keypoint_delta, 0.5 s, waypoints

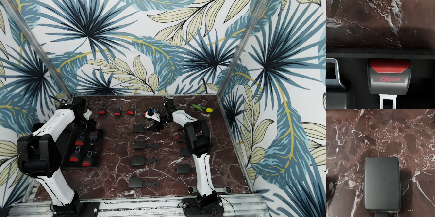R -62 823 511, -86 50 -4, -4 1 100, 73. L -411 801 449, -5 99 13, 100 4 8, 65. Camera 894, 3 79 61, 100 -4 0

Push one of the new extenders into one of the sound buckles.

R474531500501502498501500507 L499554543509497435518503436
